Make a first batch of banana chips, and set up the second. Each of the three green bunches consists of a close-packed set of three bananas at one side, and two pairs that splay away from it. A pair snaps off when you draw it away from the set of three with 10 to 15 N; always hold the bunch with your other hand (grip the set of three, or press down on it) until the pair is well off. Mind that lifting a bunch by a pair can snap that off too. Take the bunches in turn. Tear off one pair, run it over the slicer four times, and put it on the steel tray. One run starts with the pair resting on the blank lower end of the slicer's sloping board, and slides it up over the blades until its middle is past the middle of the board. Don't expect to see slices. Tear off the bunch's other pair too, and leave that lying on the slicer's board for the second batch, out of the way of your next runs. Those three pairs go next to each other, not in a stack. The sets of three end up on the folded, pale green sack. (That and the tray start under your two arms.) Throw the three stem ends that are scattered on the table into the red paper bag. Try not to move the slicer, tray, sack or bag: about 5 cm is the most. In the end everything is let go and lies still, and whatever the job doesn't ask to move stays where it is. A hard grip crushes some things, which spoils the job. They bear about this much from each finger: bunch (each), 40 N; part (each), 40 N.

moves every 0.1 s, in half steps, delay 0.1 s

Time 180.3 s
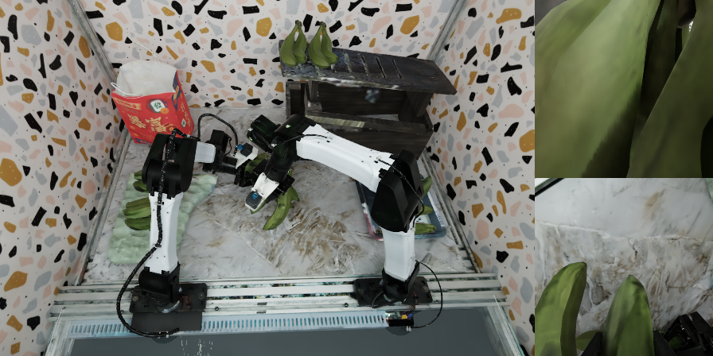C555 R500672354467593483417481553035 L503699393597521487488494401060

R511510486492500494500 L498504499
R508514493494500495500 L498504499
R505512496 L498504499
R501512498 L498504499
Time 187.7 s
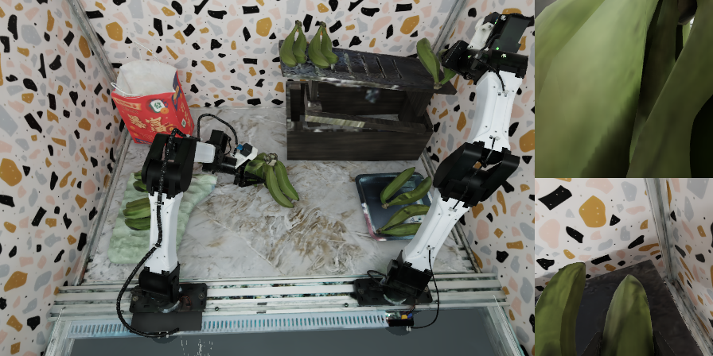C555 R632621442502547588592535480035 L502699394597522488489494401060

R507608520479498501500
R503612512472498504500
R501584508478498503500
R499566504482500504500
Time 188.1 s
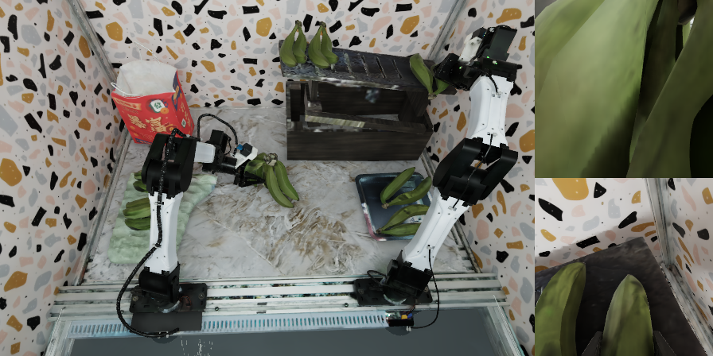C555 R633633443500555584591534478035 L502699394597522488489494401060

R494560505485500504500
R485554506486498505500
R438542508488496506500
R390532509490494507500
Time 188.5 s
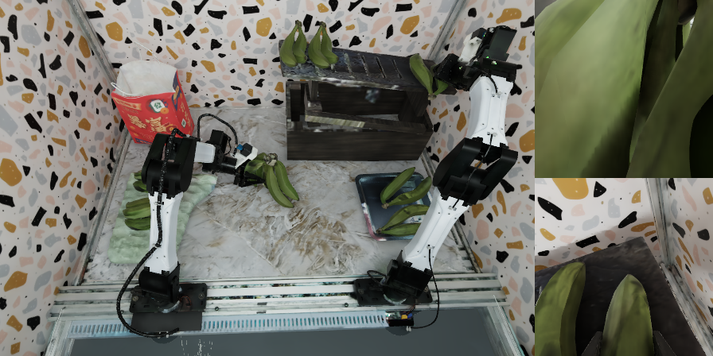C555 R633633444501554584592533478035 L502699394597522488489494401060

R333524509490490507500
R280518509487482510500
R246512508488474513500
R245512502486472512500
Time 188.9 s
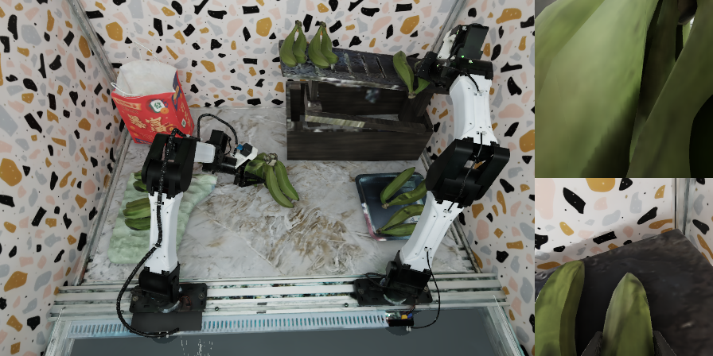C555 R608631447499554584593531481035 L502699394597522488489494401060

R291514494487478510500
R326516491487480508500
R380518489487484508500
R426522492488490506500
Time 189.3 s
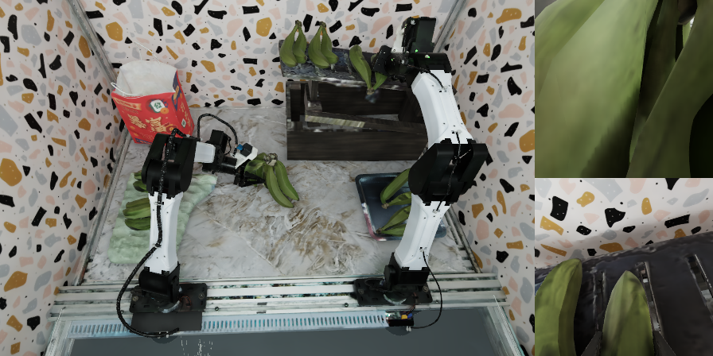C555 R583629447490553584594532491035 L502699394597522488489494401060

R478490506504502505500
R506458515518510503500
R559462512517510501500
R608468507516510499500
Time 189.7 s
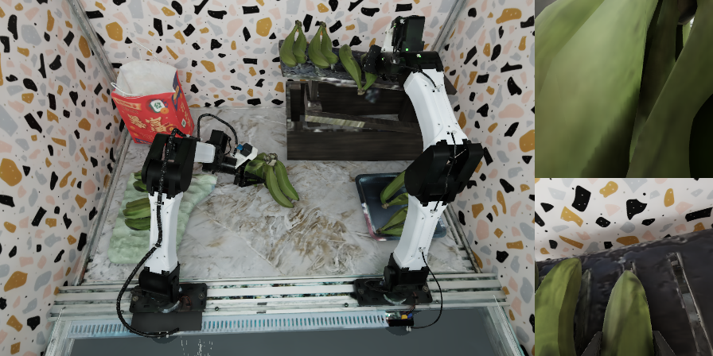C555 R578627447488552585594534493035 L502699394597522488489494401060

R660482501511512498500
R690488494510514497500
R686484490511512496500
R666486490510508497500
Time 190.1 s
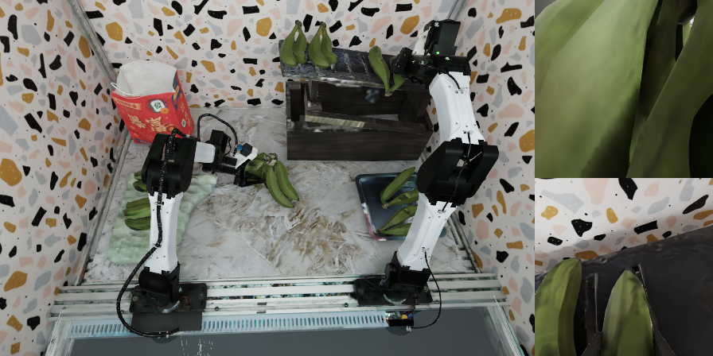C555 R610630446498553585592534481035 L502699394597522488489494401060

R636504496504504498500
R620524501497502500500
R569554505485496504500
R523582503475492506500
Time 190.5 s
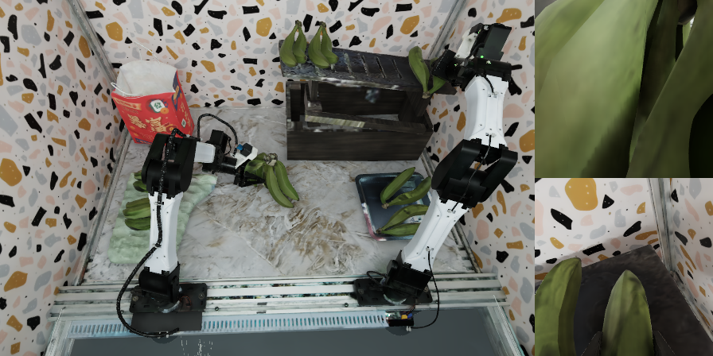C555 R632630444504551586591533476035 L502699394597522488489494401060

R492574501477492507500
R476554502484490508500
R469546504487490508500
R461540505488490509500
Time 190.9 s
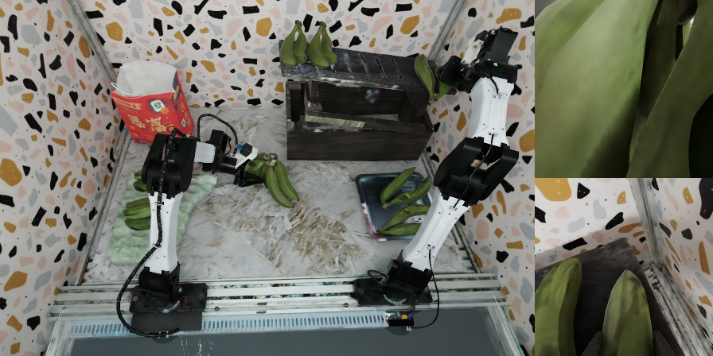C555 R636635443505555583591532473035 L502699394597522488489494401060

R411530508490486510500
R362518510492482511500
R303512511492480511500
R255508512490476510500
R238506504489472512500
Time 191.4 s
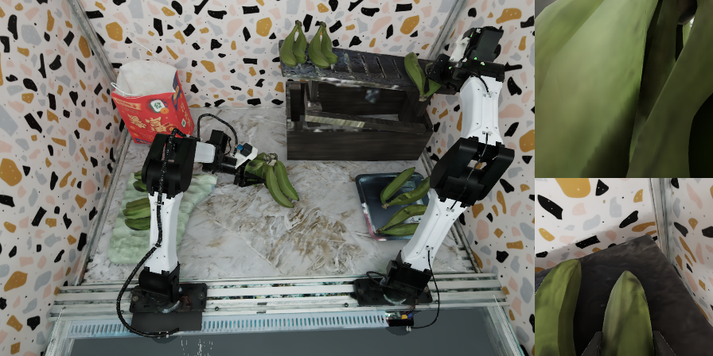C555 R619633446502554584592531478035 L502699394597522488489494401060

R251510497487474510500
R298514492486480509500
R334516490487482508500
R384518490487486508500
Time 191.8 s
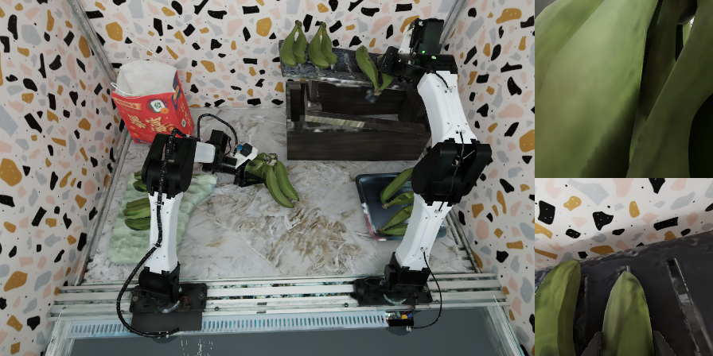C555 R588629447492553584594532489035 L502699394597522488489494401060

R431522495490492507500
R481492505502502504500
R506456515517510501500
R556462512517510501500
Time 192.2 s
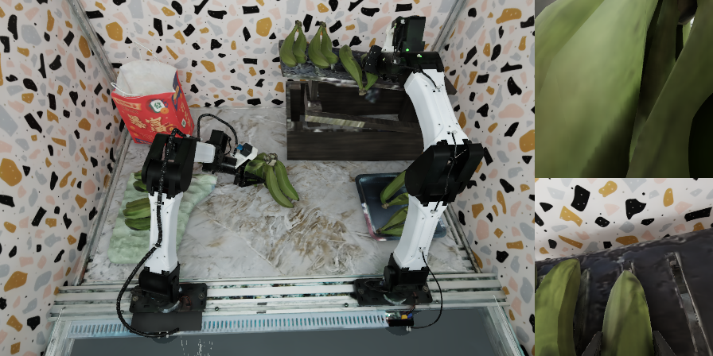C555 R578628446487553584594533493035 L502699394597522488489494401060

R605468507516510499500
R657480501513512500500
R690488494510514497500
R688484490511512496500
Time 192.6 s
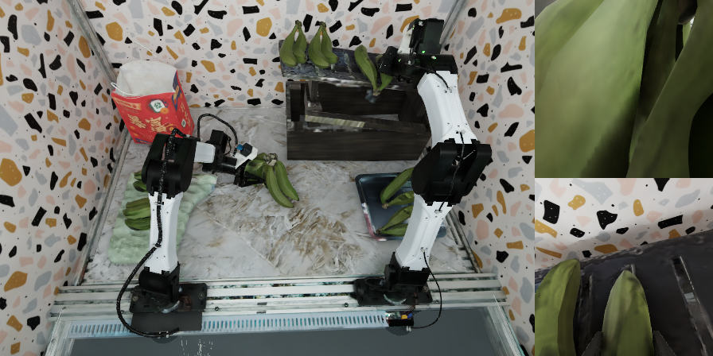C555 R601631447495553585593534484035 L502699394597522488489494401060

R669482493511508496500
R638486500510506497500
R624492509510506497500
R572502514
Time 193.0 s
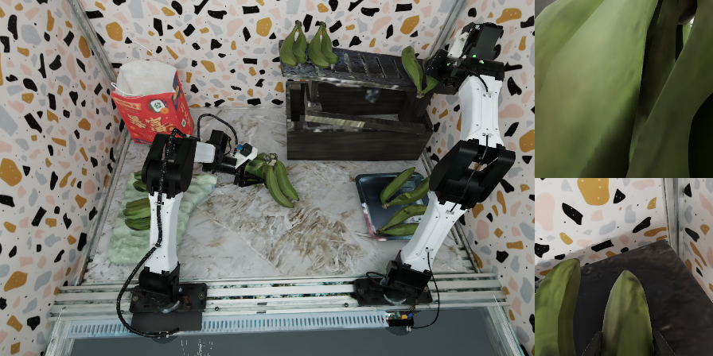C555 R630628444505550587591533476035 L502699394597522488489494401060

R529508515
R498504516502494501500
R485494516504492501500
R486492515504494501500
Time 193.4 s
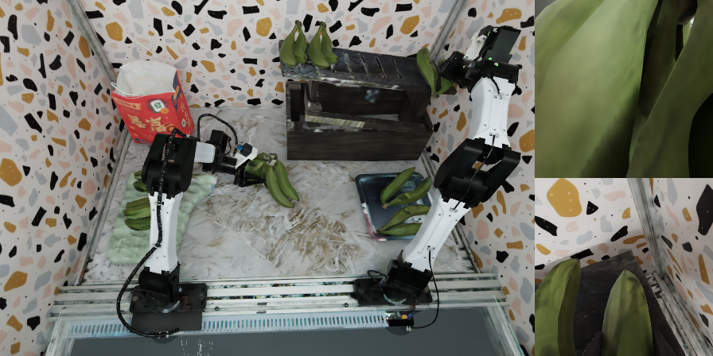C555 R636630444506550586591533475035 L502699394597522488489494401060

R488496513503494500500
R490496513
R493500510
R496504505
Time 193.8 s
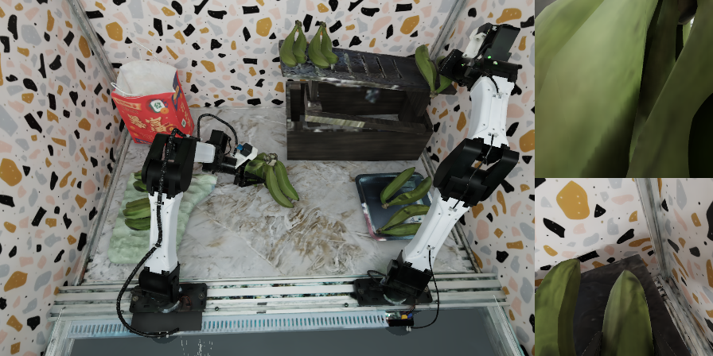C555 R634629445504549587592533478035 L502699394597522488489494401060

hold
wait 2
R502516484489514512500
R501532468476526522500
R500558467469524524500
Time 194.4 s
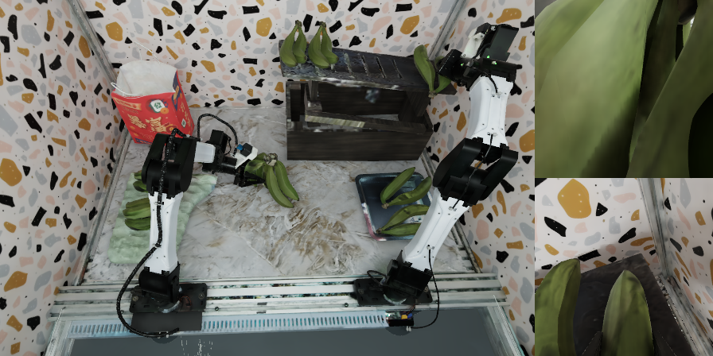C555 R634630445504550586591535476035 L502699394597522488489494401060

R499574472466516522500
R505572481471510515500
R506562485477508510500
R500552487481508508500
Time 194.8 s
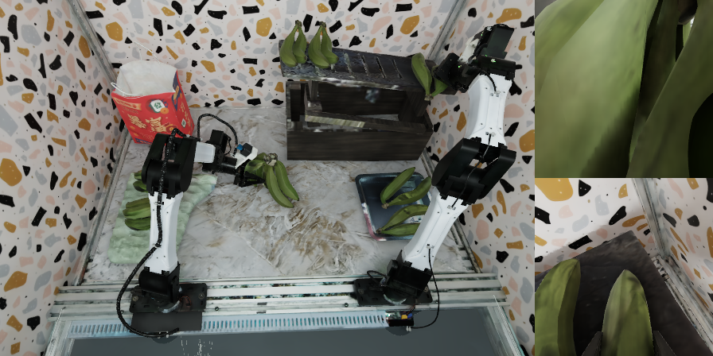C555 R633634443504558581587539468035 L502699394597522488489494401060

R491548488483506509500
R442538491484502511500
R394528495486500512500
R335520495487494510500
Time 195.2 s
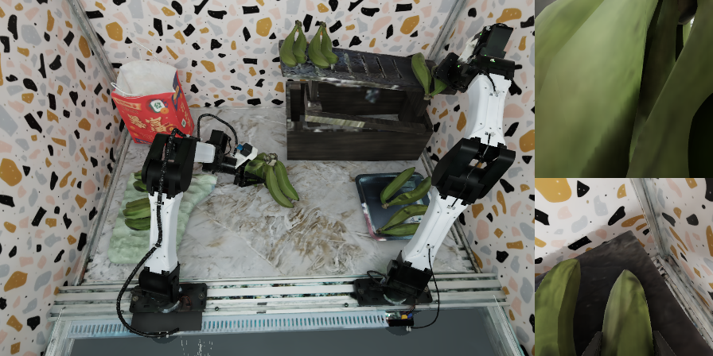C555 R632634443507558581585538465035 L502699394597522488489494401060

R285514495487486510500
R256510491487480510500
R260508486484478511500
R301512482486482509500
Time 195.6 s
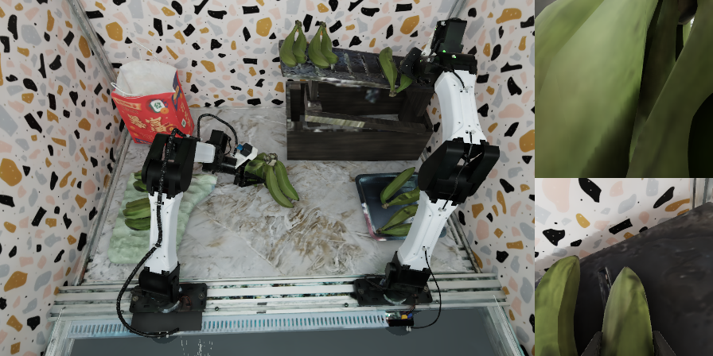C555 R598631446500557582588539474035 L502699394597522488489494401060

R336514481484484508500
R406520484486492505500
R463524489488500503500
R511494498502512501500
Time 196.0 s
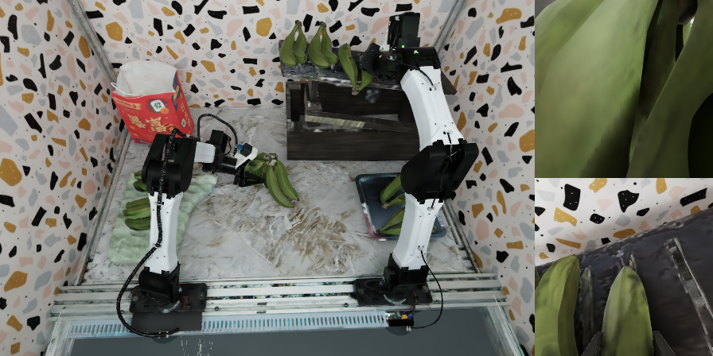C555 R575628445490557581590540483035 L502699394597522488489494401060

R529460505514518498500
R582464502515518496500
R630468498514516495500
R680482491511518496500
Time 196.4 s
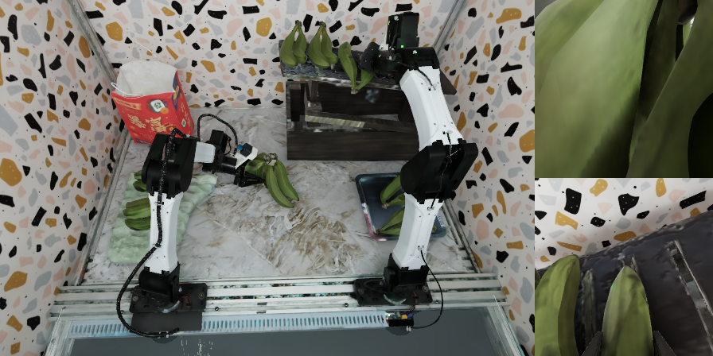C555 R580629446492556583589541481035 L502699394597522488489494401060

R709486480508520496500
R707486476506518495500
R687484476506514495500
R651498479502508497500
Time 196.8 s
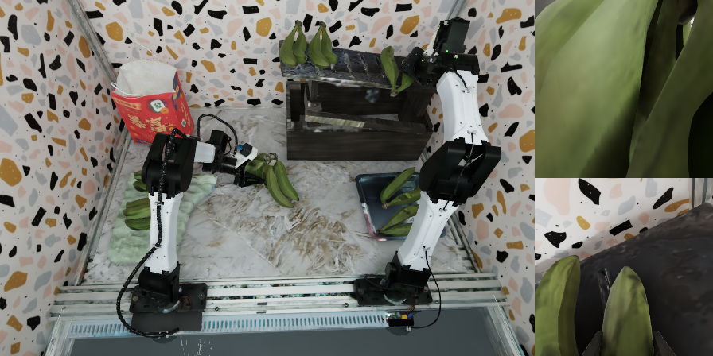C555 R617631444505556582586540468035 L502699394597522488489494401060

R630518484496506499500
R577554488484500505500
R532582487473496509500
R501576486474496508500
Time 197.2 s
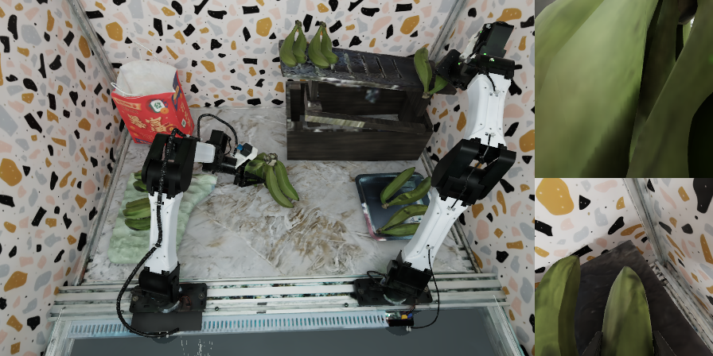C555 R635635442508559581584539463035 L502699394597522488489494401060

R490552487481494505500
R481544488484496508500
R473540489486494509500
R425530493487492510500
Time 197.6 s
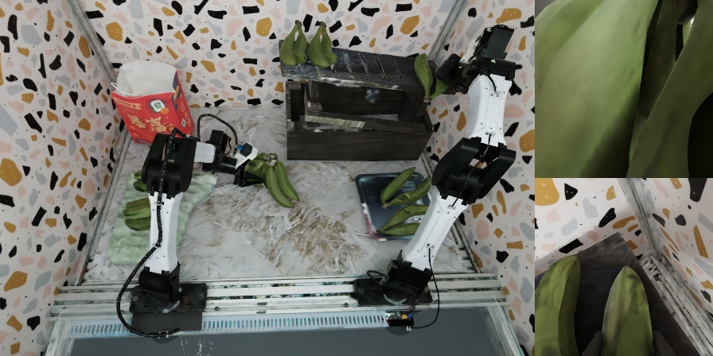C555 R635635442508559580585538463035 L502699394597522488489494401060

R375518496489490512500
R317512497489486512500
R267506496489480512500
R249506490486476512500
R261510484484478511500
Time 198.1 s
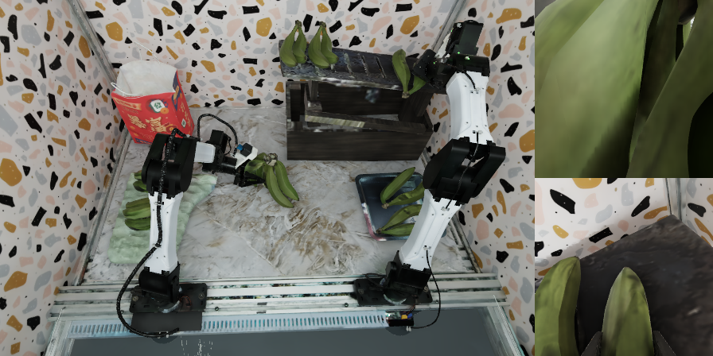C555 R607632446502557582588539471035 L502699394597522488489494401060

R307514479484484508500
R339514481485484506500
R396520481485490506500
R456524489486498505500
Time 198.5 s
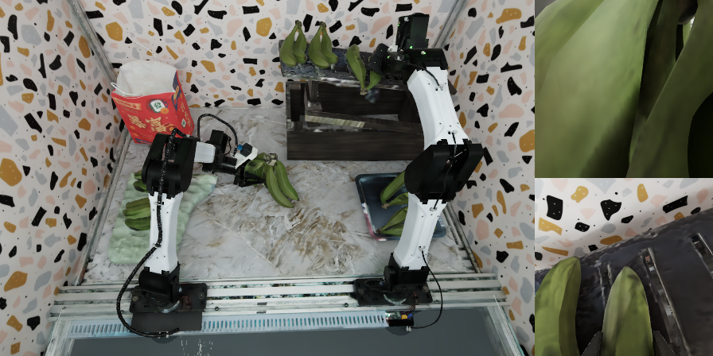C555 R577628445491557582590540482035 L502699394597522488489494401060

R511486496503514500500
R534444501519522495500
R534444501519522495500
R534446501518520496500
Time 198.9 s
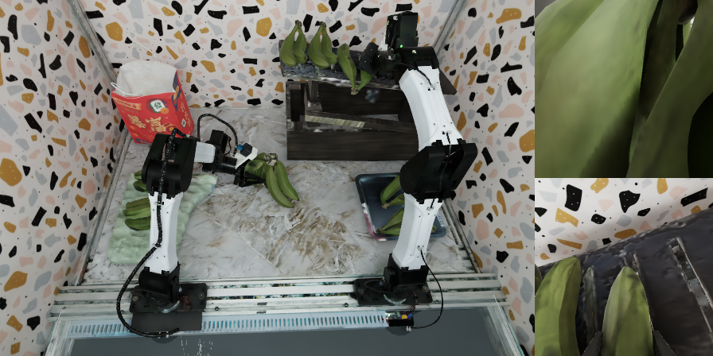C555 R577627446493556583590540481035 L502699394597522488489494401060

R527452498516514499500
R522456494513512500500
R520458493513510500500
R519458492512510501500
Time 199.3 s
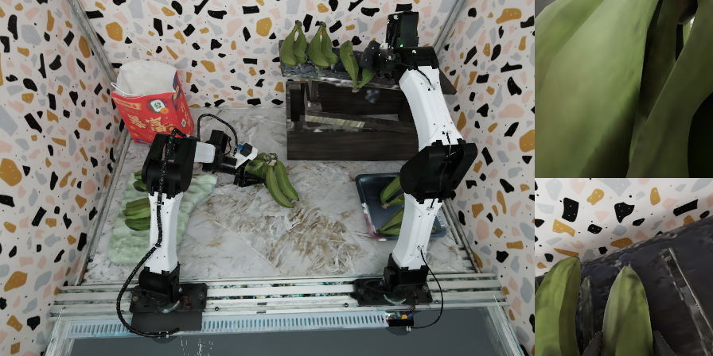C555 R578626446495555584590539479035 L502699394597522488489494401060

R516460492512508501500
R510466490509506502500
R506478492506504499500
R502494497
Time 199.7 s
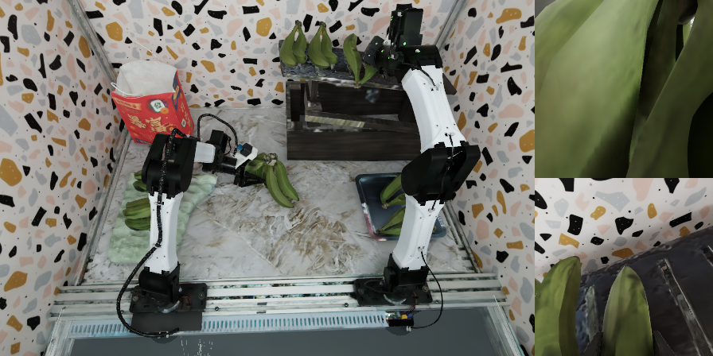C555 R579620445498549587589541479035 L502699394597522488489494401060

R502512501
R500520503
R499520504
R498516503
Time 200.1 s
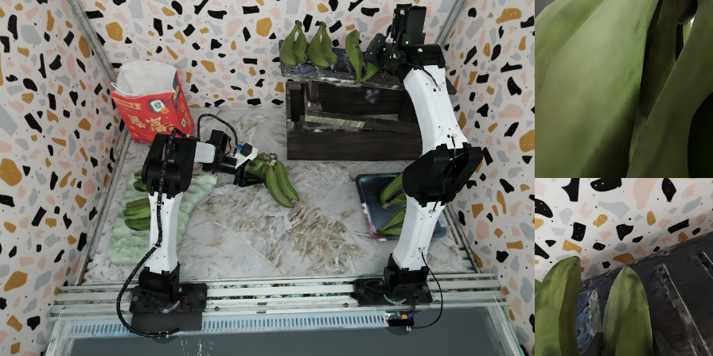C555 R580619445499549587589541478035 L502699394597522488489494401060

R498514503
R498514503
R500514503
R500514503
R500514503
R498512503
R509508482497504498500
R519502462498510496500
R534490418497516490500
R548452381506522489500
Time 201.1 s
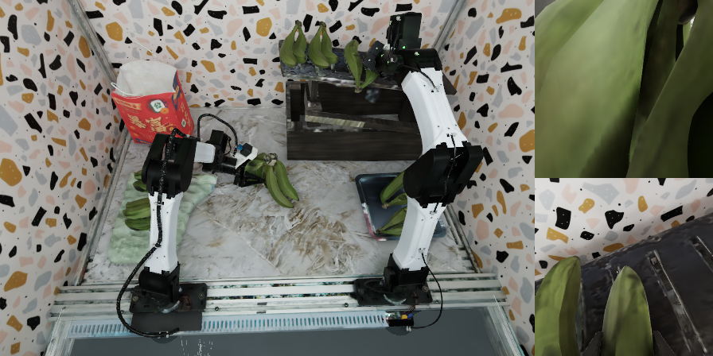C555 R581628442502555583588538472035 L502699394597522488489494401060

R557432345509524484500
R561438333509526482500
R559466339507526480500
R556498347501526478500
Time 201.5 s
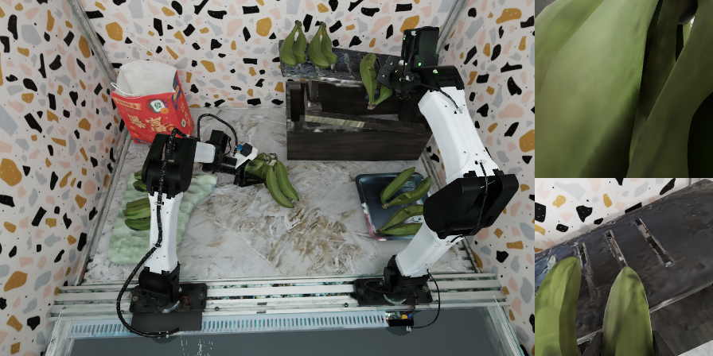C555 R590621417516553583587531463035 L502699394597522488489494401060

R551536360497524478500
R547552372495522476500
R544570385497520475500
R542574399499518474500
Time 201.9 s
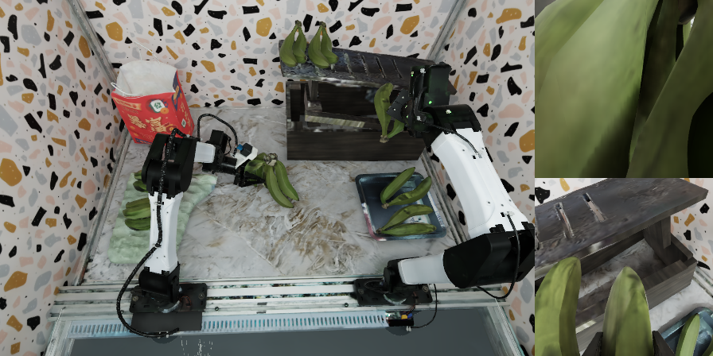C555 R596633394530557577586519452035 L502699394597522488489494401060

R537584415501516476500
R534590428503516477500
R530598445503514477500
R525604454503512477500
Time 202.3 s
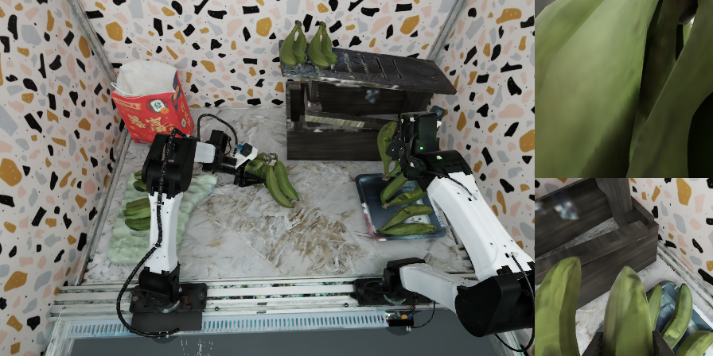C555 R600653380540558571585507447035 L502699394597522488489494401060

R521606466504510478500
R519608475506508479500
R516604482505508481500
R515602486503506482500
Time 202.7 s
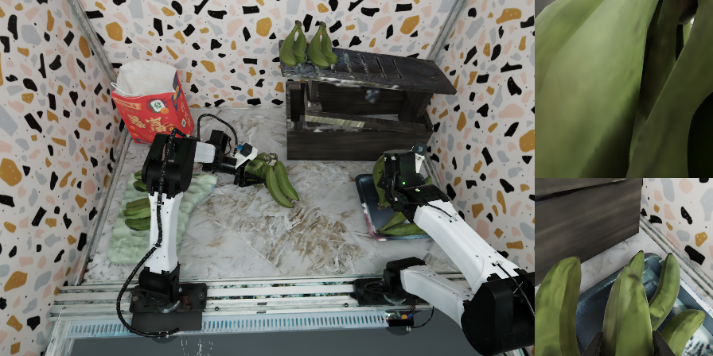C555 R602677372546559566584495446035 L502699394597522488489494401060

R512586487499504484500
R512578484494504485500
R510536493498504489500
R508506499504504491500
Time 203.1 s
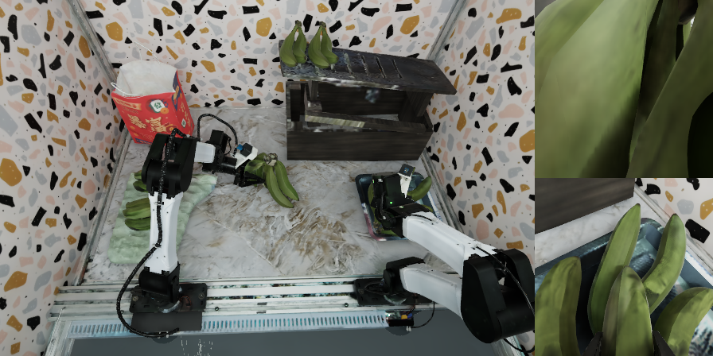C555 R603694368549561562584487447035 L502699394597522488489494401060

R509488504508504493500
R509488502506504492500
R510492497502504491500
R510494493502504491500
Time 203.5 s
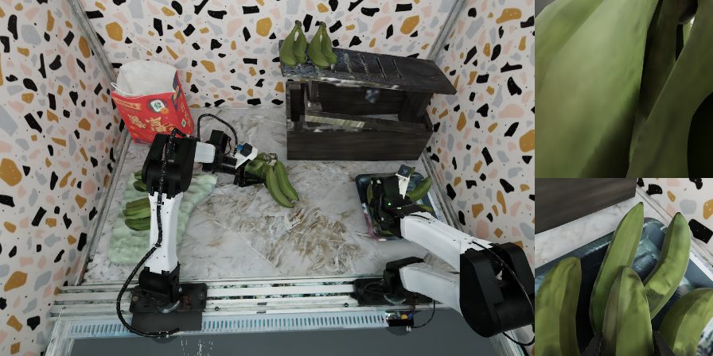C555 R603692370549559564583489446035 L502699394597522488489494401060

R509496494500504493500
R506498495
R504498498
hold
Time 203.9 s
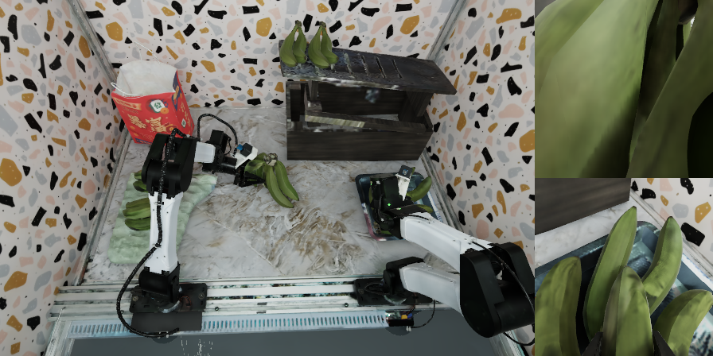C555 R604692369552557563582487445035 L502699394597522488489494401060

hold
hold
hold
R500508510502498497500
R499514522506498495500
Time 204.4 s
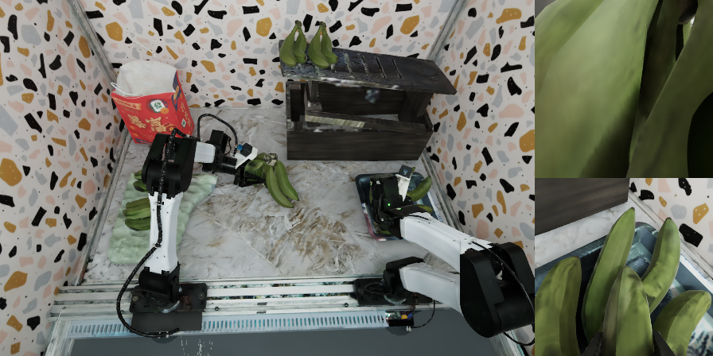C555 R604692369552557564582486445035 L502699394597522488489494401060

R502534517499500494500
R503546510493500492500
R502530507495500496514
R501518506498500499514
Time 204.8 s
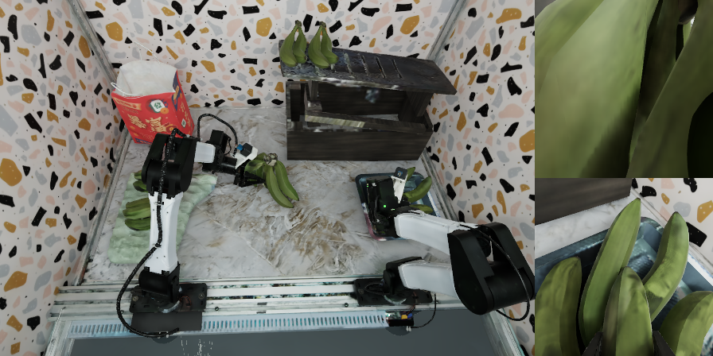C555 R604696371555555563582482445037 L502699394597522488489494401060

R499516502496498502509
R500520493492498501500
R501524488487498500500
R504526485487498500500
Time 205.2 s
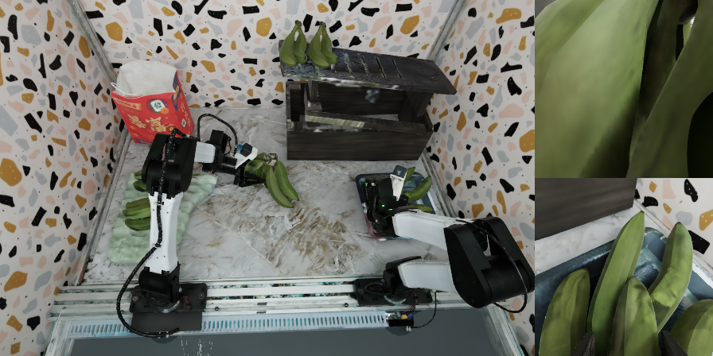C555 R604695373555552565582484444048 L502699394597522488489494401060

R505518471478500499500
R504508458474500498500
R498474456477502497500
R492440464486502499500
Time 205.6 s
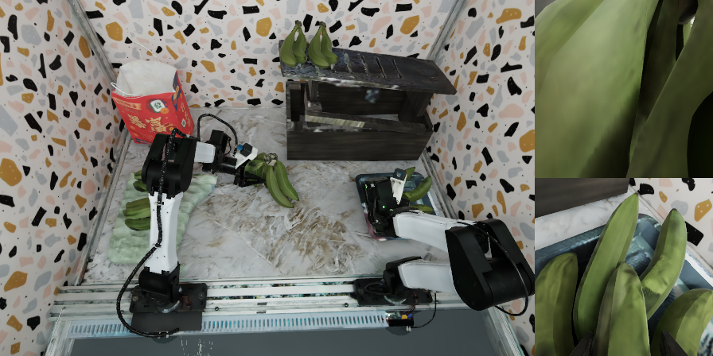C555 R605697369556557560581478445048 L502699394597522488489494401060

R479402484500500500500
R471384495510498500500
R424406515520476503513
R380434529529458505513
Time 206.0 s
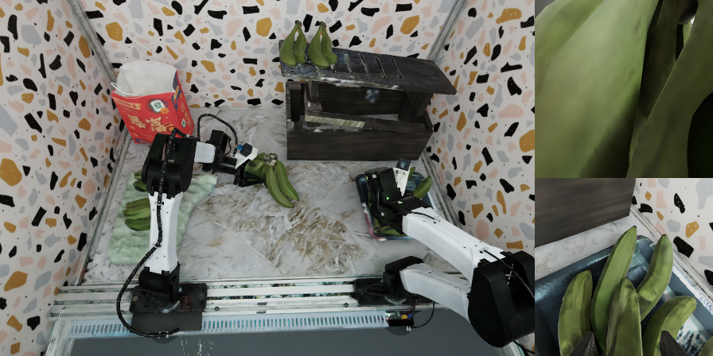C555 R598679370551553567584484449054 L502699394597522488489494401060

R350464532532442501518
R341468535536438502512
R341480525536436499513
R335480518535436497507
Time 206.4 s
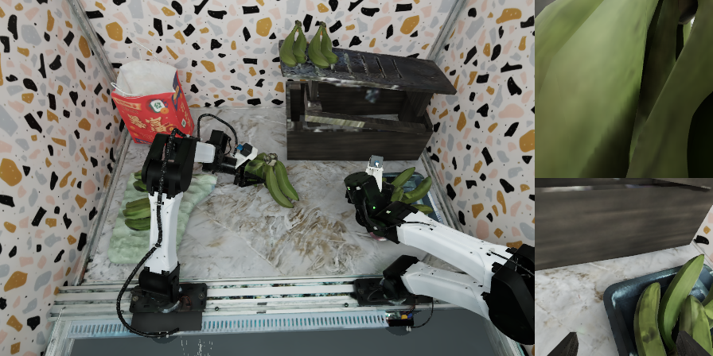C555 R573677374524543587597489479075 L502699394597522488489494401060

R332482506535434497509
R330482499534432498506
R332488490531430499508
R328492485530426497505
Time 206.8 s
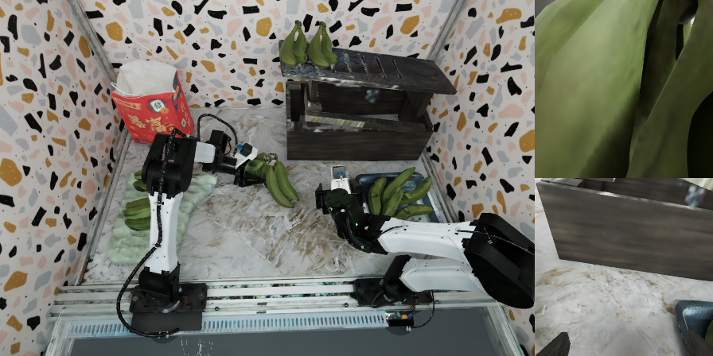C555 R548682373494533594598482512086 L502699394597522488489494401060

R335504480524428495506
R341512475520430493500
R371512478514444495500
R395506483511456498500
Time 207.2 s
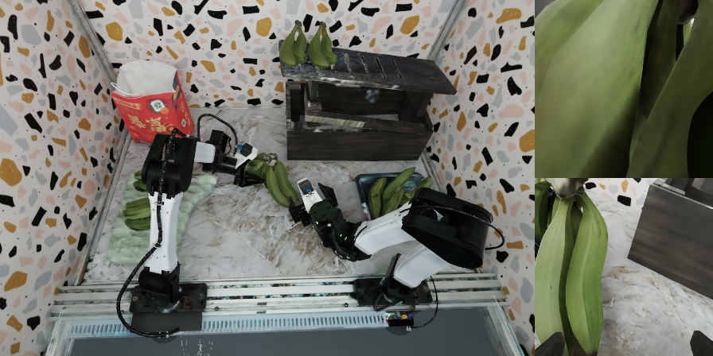C555 R528691369468532589586470542092 L502699394597522488489494401060

R425484493510472507500
R446476494508482509500
R464474495506486509500
R470478497504490508500
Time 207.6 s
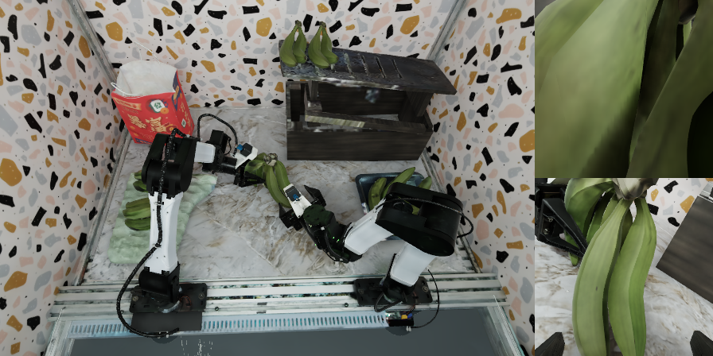C555 R522691369461530587582469548092 L502699394597522488489494401060

R472482497502490507500
R474482498502492507500
R480486497502492507500
R487492498501496506500
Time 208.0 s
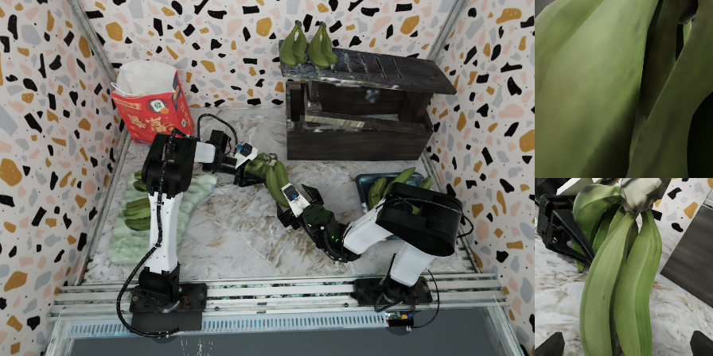C555 R520690369458528586581470550092 L502699394597522488489494401060

R494496498
hold
hold
hold
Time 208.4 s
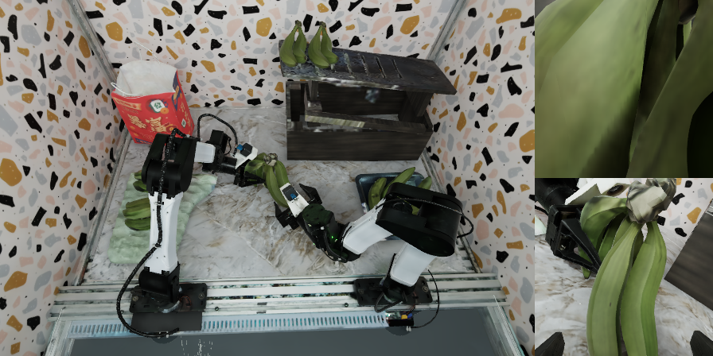C555 R519689368456527586581471551092 L502699394597522488489494401060

hold
R492498507504498508500
R484492515508494513500
R479510527508492516500
R479524537509492514500
R484534548506496509500
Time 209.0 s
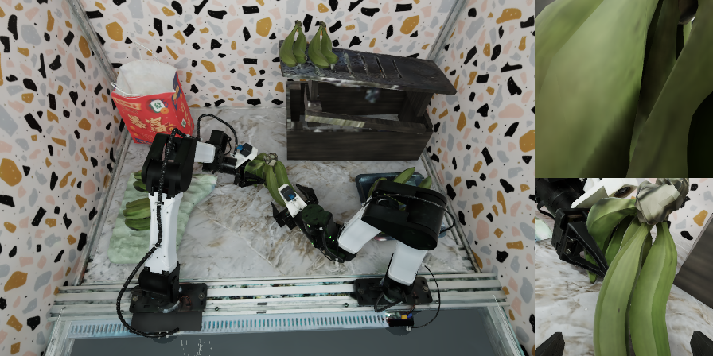C555 R516693371452524584581474553092 L502699394597522488489494401060

R485532549504498505500
R486510545505500506500
R490504540504500505500
R496504525503500502494
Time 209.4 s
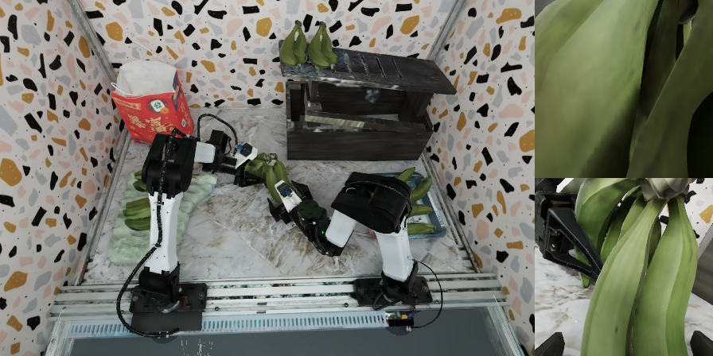C555 R513697378452522585581475553092 L502699394597522488489494401060

R502506514500500500494
R506508505500500497494
R509506504
R508508503
